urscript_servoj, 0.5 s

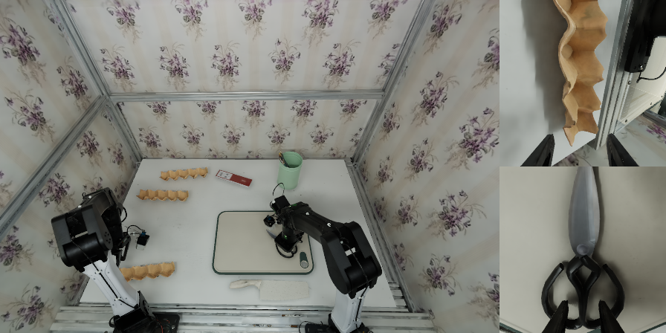R joints 26 107 67 -51 0 -23, 286 -159 28, 0 -1 -100, 76 -65 1, 28. L joints 31 115 79 -88 -12 107, 179 451 74, -59 -10 -80, -79 -14 60, 49. Camera -108 -53 916, 67 6 -74, 6 -100 -2
servoj([0.4587, 1.8656, 1.1694, -0.8842, 0.0044, -0.3974]) # right
rq_move(176) # right
servoj([0.5384, 2.0134, 1.3769, -1.5439, -0.2170, 1.8679]) # left
rq_move(118) # left

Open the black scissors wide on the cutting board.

servoj([0.4555, 1.8794, 1.1696, -0.8723, -0.0035, -0.3920]) # right
rq_move(115) # left
